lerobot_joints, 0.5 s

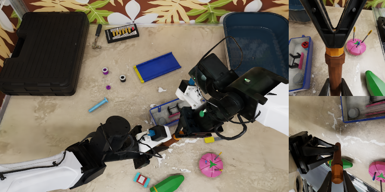R joints 38 89 71 -59 -27 27, 203 -47 151, -13 47 -87, 22 -84 -49, 18. L joints -47 81 23 28 23 15, 194 -1 86, 24 -84 -48, -96 -26 -1, 18. Camera 18 24 703, 47 5 -88, 3 -100 -4
{"right_j1.pos": 37.9, "right_j2.pos": 88.6, "right_j3.pos": 71.3, "right_j4.pos": -59.1, "right_j5.pos": -26.9, "right_j6.pos": 27.1, "right_grip.pos": 19, "left_j1.pos": -46.9, "left_j2.pos": 81.3, "left_j3.pos": 23.0, "left_j4.pos": 27.8, "left_j5.pos": 23.3, "left_j6.pos": 14.7, "left_grip.pos": 20}

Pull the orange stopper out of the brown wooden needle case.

{"right_j1.pos": 35.4, "right_j2.pos": 87.3, "right_j3.pos": 76.1, "right_j4.pos": -66.4, "right_j5.pos": -26.9, "right_j6.pos": 24.3, "right_grip.pos": 11, "left_j1.pos": -47.0, "left_j2.pos": 81.4, "left_j3.pos": 22.7, "left_j4.pos": 26.8, "left_j5.pos": 23.2, "left_j6.pos": 14.6, "left_grip.pos": 5}
